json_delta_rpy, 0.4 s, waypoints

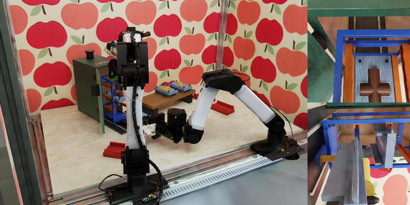R 312 136 77, 95 31 1, -1 0 100, 14. L 450 215 249, 66 23 -71, 33 -94 0, 46. Camera -699 577 632, 83 -40 -40, -43 -90 0

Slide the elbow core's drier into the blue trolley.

{"right": {"position": {"x": 14.8, "y": 7.0, "z": 0.6}, "rotation": {"roll": -0.3, "pitch": 0.1, "yaw": 0.5}, "grip": 0.00}, "left": {"position": {"x": -4.0, "y": -1.3, "z": 0.2}, "rotation": {"roll": -0.4, "pitch": 0.1, "yaw": -0.1}, "grip": 0.32}}
